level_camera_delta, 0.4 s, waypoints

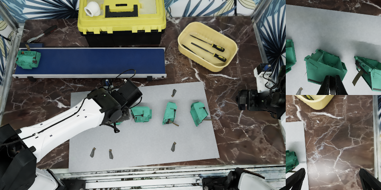R 378 723 293, 0 90 43, 100 -1 1, 92. L -101 781 257, -8 96 28, 98 1 22, 13. Camera 871, 0 92 39, 100 0 0

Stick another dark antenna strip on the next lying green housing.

R500500500500500500501 L503486501501501499496
